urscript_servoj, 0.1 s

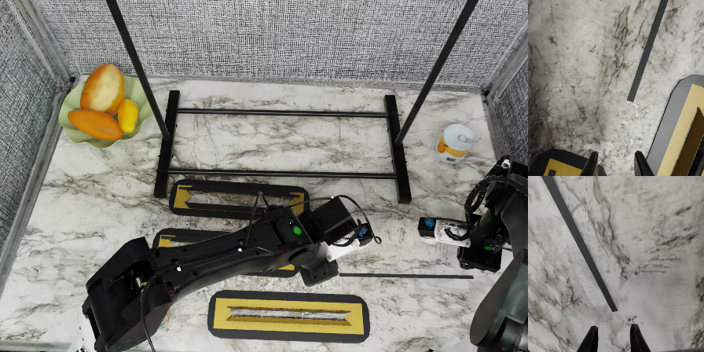R joints -26 96 65 -62 2 -96, 244 -438 68, -6 -3 -100, 93 -36 -5, 24. L joints -61 125 101 -44 5 9, 234 -149 67, 12 -36 -93, -95 -31 0, 25. Camera -42 -30 893, 50 0 -87, 1 -100 0
servoj([-0.4608, 1.6705, 1.1368, -1.0736, 0.0407, -1.6779]) # right
rq_move(190) # right
servoj([-1.0643, 2.1808, 1.7564, -0.7593, 0.0800, 0.1654]) # left
rq_move(186) # left

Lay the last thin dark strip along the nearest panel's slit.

servoj([-0.4956, 1.6612, 1.0857, -1.0220, 0.1278, -1.8391]) # right
rq_move(189) # right
servoj([-1.0762, 2.2723, 1.8788, -0.7865, 0.1419, 0.2974]) # left
rq_move(188) # left
